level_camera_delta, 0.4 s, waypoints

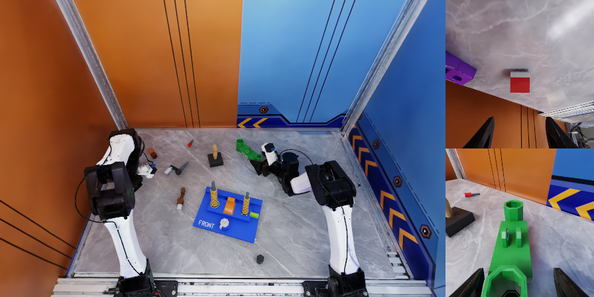R 158 837 671, -61 24 75, 77 0 63, 72. L -383 778 467, -32 90 -29, 67 0 -74, 58. Camera 872, -1 75 66, 100 1 0

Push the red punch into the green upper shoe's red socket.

R482510512498499500499 L500500500500500500501
